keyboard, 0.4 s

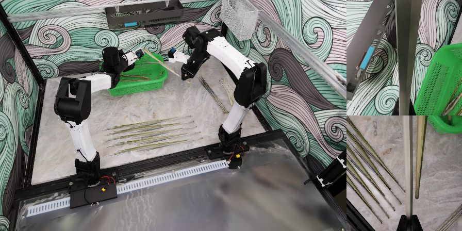R 51 682 823, -36 92 16, 43 1 90, 6. L -208 655 974, 28 11 95, 46 86 -23, 2. Camera 929, 0 75 66, 100 0 0

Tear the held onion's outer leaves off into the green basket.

R> d13 f17 w8 e2 l1 x2 L> a6 r39 w25 i6 e1 j15 x2
